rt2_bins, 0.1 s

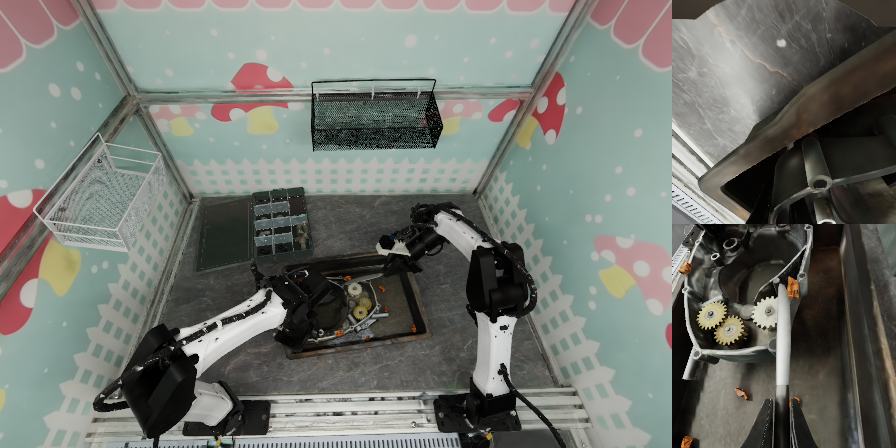R 350 -111 108, -28 70 -66, 96 21 -19, 11. L 167 132 83, -3 -5 -100, 89 -45 0, 8. Camera -86 55 886, 62 -2 -79, -1 -100 1

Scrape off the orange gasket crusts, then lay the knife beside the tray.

0 129 130 142 127 128 128 255 128 128 128 128 128 128 255
